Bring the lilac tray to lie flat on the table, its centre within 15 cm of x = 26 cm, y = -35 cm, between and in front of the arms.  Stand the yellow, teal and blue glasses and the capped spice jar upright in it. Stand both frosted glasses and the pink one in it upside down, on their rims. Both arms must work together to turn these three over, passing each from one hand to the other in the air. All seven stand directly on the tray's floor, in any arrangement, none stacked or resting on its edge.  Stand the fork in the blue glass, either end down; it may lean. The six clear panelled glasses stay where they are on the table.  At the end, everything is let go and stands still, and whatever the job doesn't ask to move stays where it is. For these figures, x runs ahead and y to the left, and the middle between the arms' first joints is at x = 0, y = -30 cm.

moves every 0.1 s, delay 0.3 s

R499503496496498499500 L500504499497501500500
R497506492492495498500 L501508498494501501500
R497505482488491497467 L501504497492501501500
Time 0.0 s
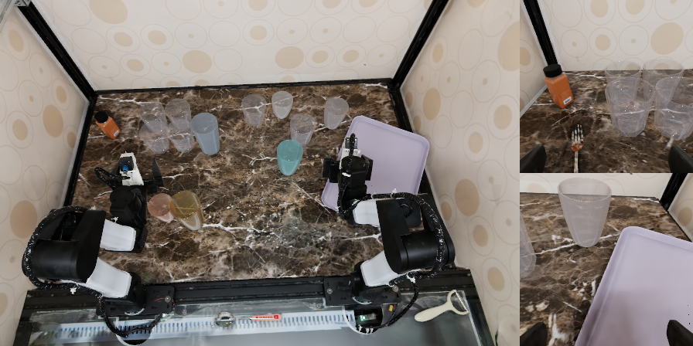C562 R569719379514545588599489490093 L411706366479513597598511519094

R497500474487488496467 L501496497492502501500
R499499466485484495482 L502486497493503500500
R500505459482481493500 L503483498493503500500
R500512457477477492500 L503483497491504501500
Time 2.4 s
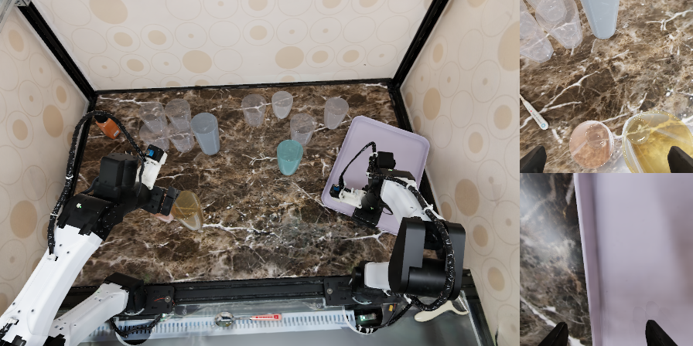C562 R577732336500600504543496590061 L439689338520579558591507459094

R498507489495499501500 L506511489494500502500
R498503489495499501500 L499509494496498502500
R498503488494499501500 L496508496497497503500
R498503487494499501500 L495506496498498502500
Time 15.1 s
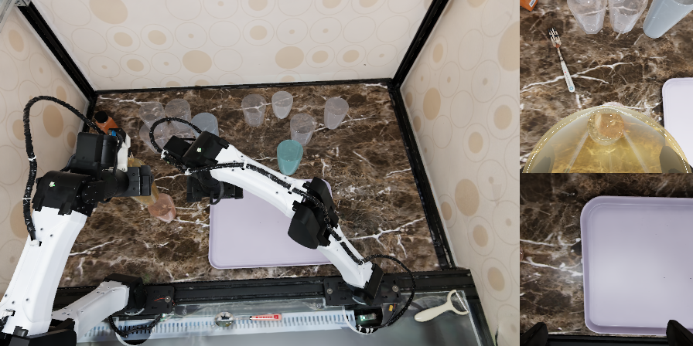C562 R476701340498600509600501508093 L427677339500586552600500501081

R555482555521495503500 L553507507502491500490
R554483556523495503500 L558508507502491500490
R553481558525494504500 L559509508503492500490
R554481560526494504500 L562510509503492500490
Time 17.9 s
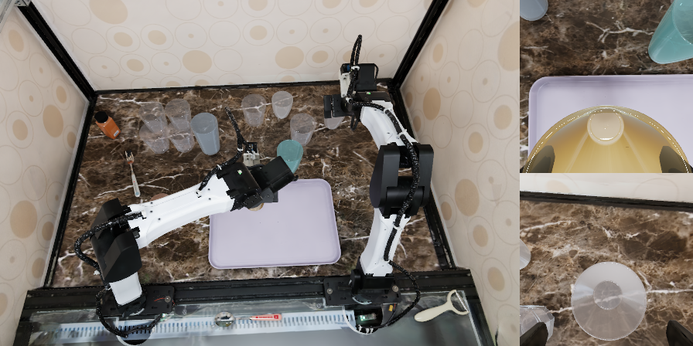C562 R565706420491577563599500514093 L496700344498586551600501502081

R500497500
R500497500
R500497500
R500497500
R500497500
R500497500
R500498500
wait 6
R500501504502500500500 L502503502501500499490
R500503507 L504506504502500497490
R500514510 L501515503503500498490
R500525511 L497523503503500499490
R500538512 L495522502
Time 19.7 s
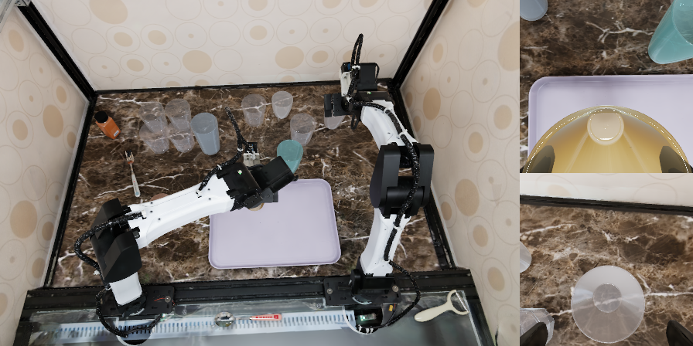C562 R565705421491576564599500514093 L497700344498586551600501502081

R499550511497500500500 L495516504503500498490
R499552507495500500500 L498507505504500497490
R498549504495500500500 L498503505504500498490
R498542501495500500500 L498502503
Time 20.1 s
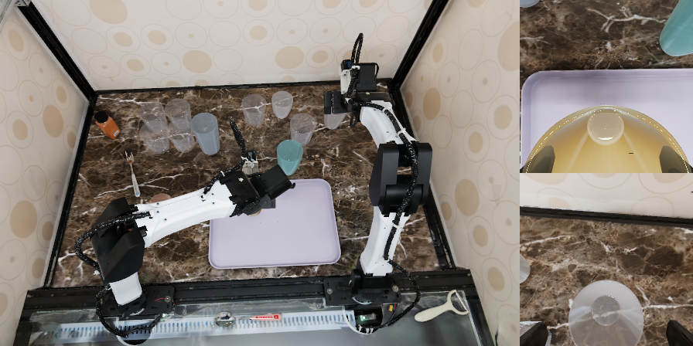C562 R565706424491573568599499514093 L495709343497586550600502502081

R498537499495500500500 L497502503
R499533497495500500500 L497502504
R499531495494501500500 L497502504
R499530494494501500500 L497502503501500500514
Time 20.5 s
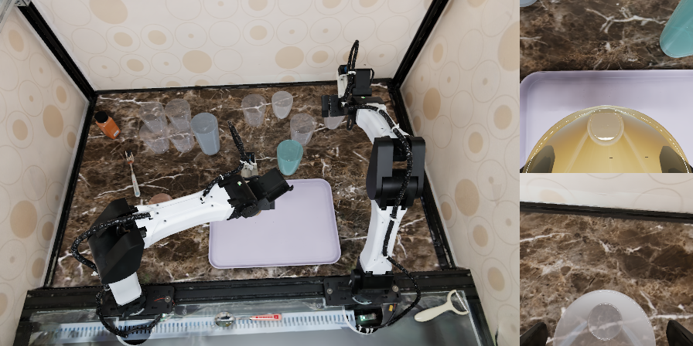C562 R565713427491573568599499514093 L495710343498585552600501502081

R499530494494500500500 L497502503501500500513
R500530493494500500500 L498502502501500500512
R499530493493500500500 L498499502
R499528493493500500500 L499497502
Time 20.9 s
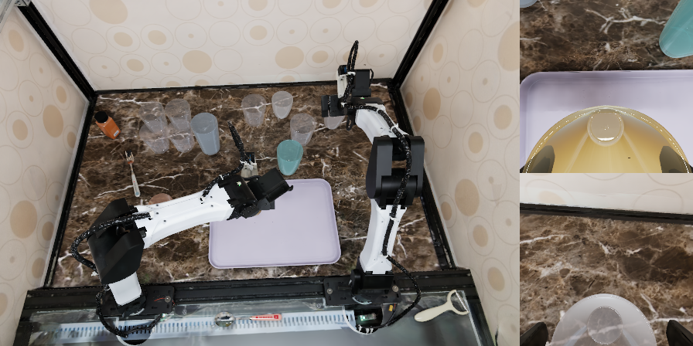C562 R565713428491573568599500513093 L495711343499585552600500502087

R500518495495500500500 L498498501
R500507496 L496499500
R500500498 L494499498499499502500
R500498498500500500460 L493492495
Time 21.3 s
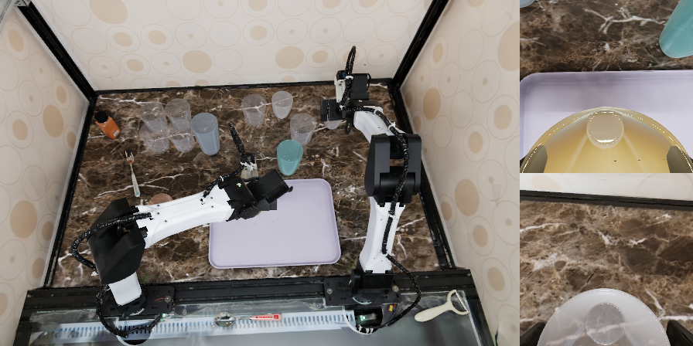C562 R565720427491575565599500513093 L495711344499585553600500501093

R500498498500500500460 L492484493499499502500
R500500497499500500460 L496472492
R500502495497500500460 L502460491501500498500
R500496492496500500460 L507458494503501496500
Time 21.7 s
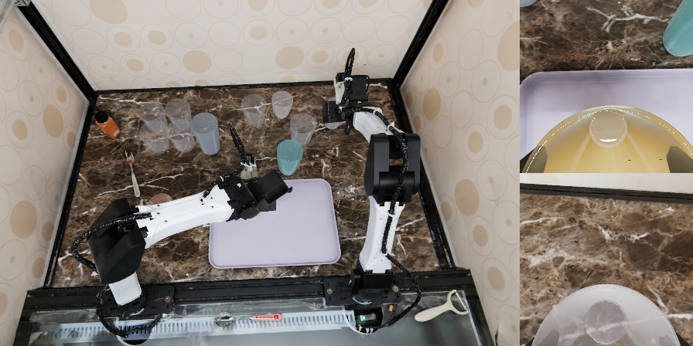C562 R565721426491576564599500513075 L494712343497585552600502501093

R499489489495500501490 L507462494504503495500
R497473487493500503490 L506463494507506493500
R495457484492499505490 L505461494510510491500
R492434485494499510490 L502457495514515488500
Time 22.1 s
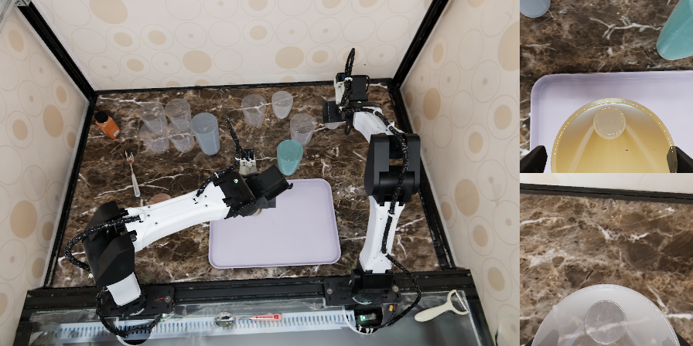C562 R565721426491576564599500513075 L494703342499584554600501500093

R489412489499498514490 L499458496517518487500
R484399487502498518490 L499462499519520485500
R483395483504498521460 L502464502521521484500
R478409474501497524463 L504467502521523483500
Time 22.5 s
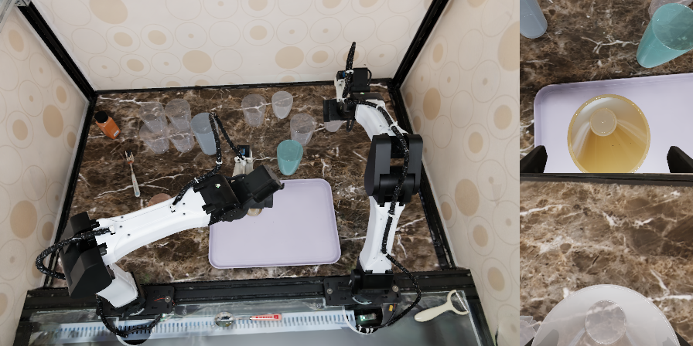C562 R564716423488583555599505513072 L493693340510578561599494491093

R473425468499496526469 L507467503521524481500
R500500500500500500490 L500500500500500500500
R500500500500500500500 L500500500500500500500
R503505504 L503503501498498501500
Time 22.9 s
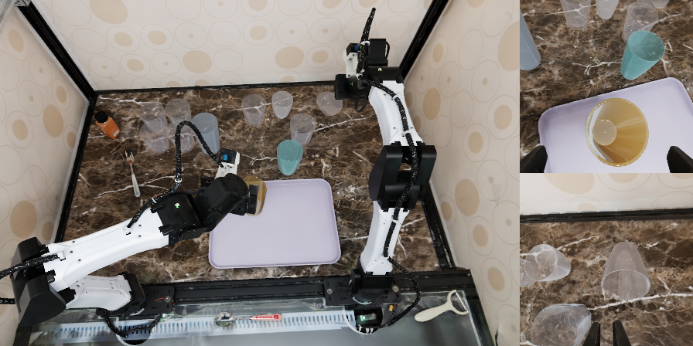C562 R560689421474577558596523514006 L487686339530564571595487472093

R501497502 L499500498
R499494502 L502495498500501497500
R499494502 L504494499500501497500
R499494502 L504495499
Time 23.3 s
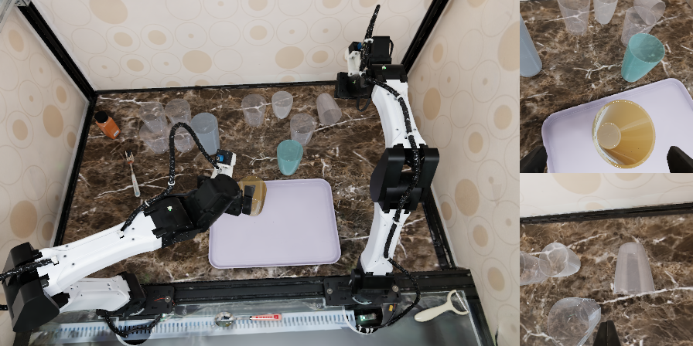C562 R560688419472577557596526512000 L485687340530563572595489470093

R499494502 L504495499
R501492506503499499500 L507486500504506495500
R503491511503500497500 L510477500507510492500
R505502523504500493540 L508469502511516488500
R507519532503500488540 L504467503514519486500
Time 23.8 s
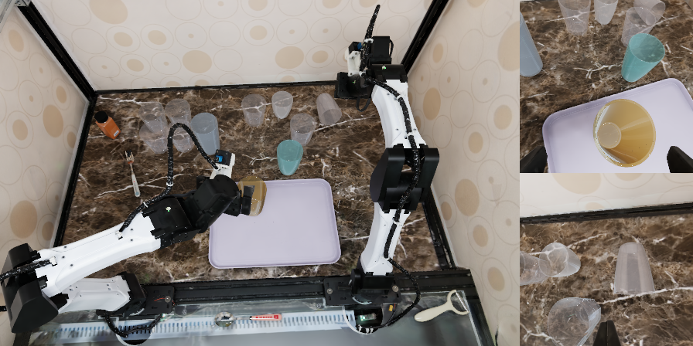C562 R560688420472577557596526512000 L485686340530562572595489470093

R506541538502500484540 L500469503518522484500
R501552542502499480540 L501470501521525483500
R497548539503498482540 L502471500523526482500
R498538536505498485528 L504468499525527481500
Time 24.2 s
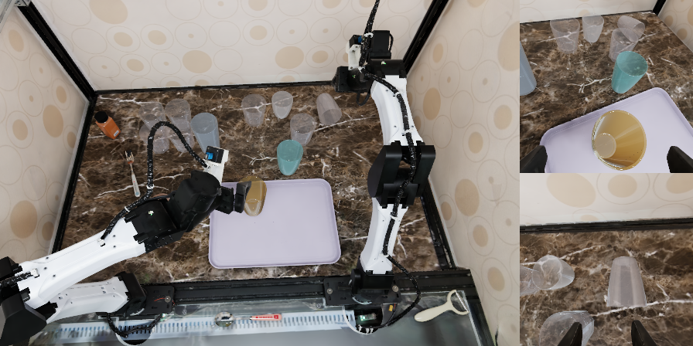C562 R562689426477577560597520512043 L483679341543552574590484459093

R502522526505499490512 L506466497526528481500
R505511519506500493500 L506464494527528481500
R504501514505500496500 L506462492527527481500
R503496511505500497500 L504462490528527482500
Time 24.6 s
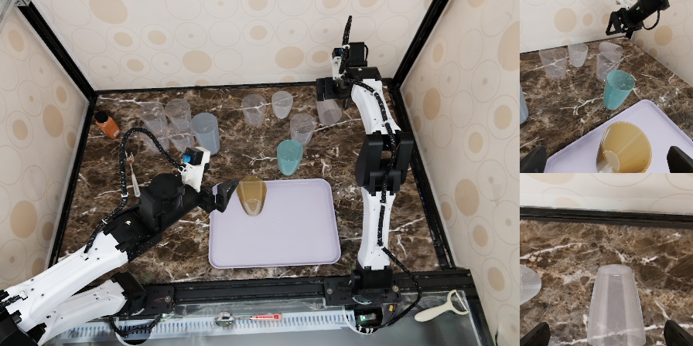C562 R559708435487581556599506515091 L477677343560532573580481443093

R502497508504500498500 L502463490527526483500
R502498507503500498500 L501467490526525485500
R501499507503500498500 L500472489524523487500
R501499506 L498474488522522488500
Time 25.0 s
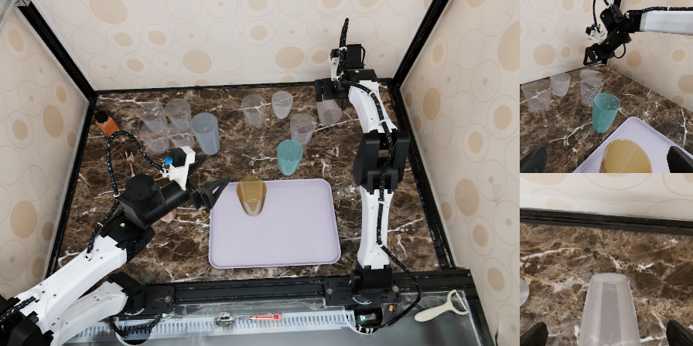C562 R560710437489580558599502515093 L474673345575509565566483427093

R501499505 L496475490519520489500
R500500504 L495477493516518491500
R500500503 L496479495514515493500
L498480497512513494500
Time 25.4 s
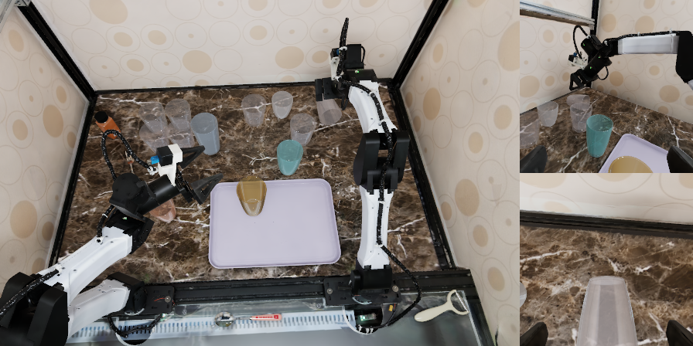C562 R560710438491580560599501515093 L472669347584490553553490416093

L502481497510510495500
L505482498509509496500
R499498500 L505485496507507498500
R499498500 L504490497505505499500
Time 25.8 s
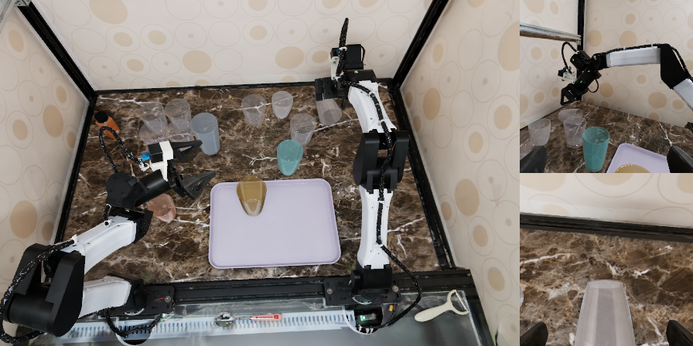C562 R560710439491579561599500515093 L470667349588480544544494410093

L503493497503504500500
L503494497503504500500
R499501499 L503495498502504500500
L502495498502504500500
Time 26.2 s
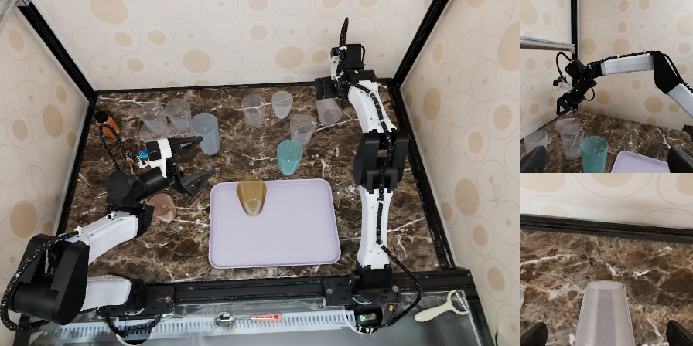C562 R560709439491579561599500515093 L470664349589477540540498409093

L502496499502503500500
hold
hold
hold
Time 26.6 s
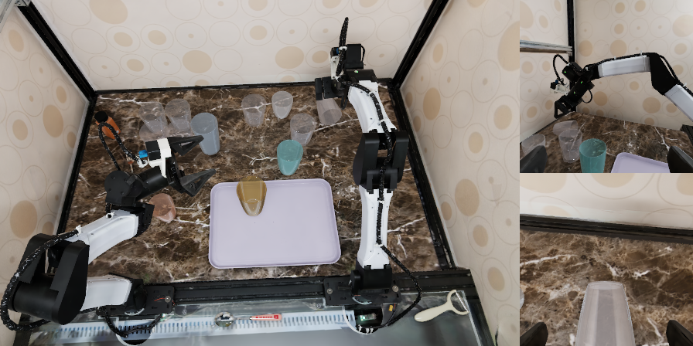C562 R560709439491579561599500515093 L471663348590476537538500408093

hold
hold
R499503501501499501500
R499506504502499501500
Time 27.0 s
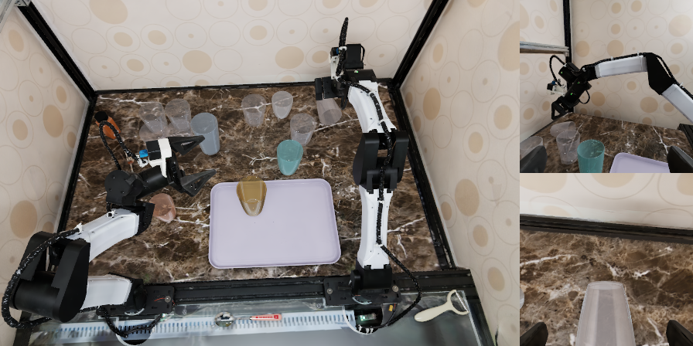C562 R560709439491579561599500515093 L471662348590476536537500407093

R499516503502498501500
R498527500
R498538496499497500500
R498538497499497501500
R498534500501497501500
R498534501
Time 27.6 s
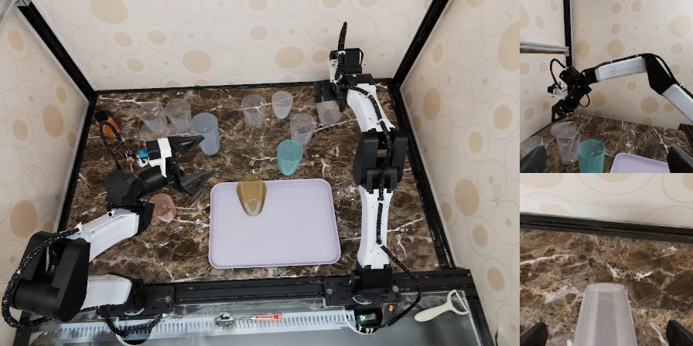C562 R560715439491579561599500515093 L471662348590476536537500407093

R499534500500498501500
R499533499
R499525499
R500519498499499501500
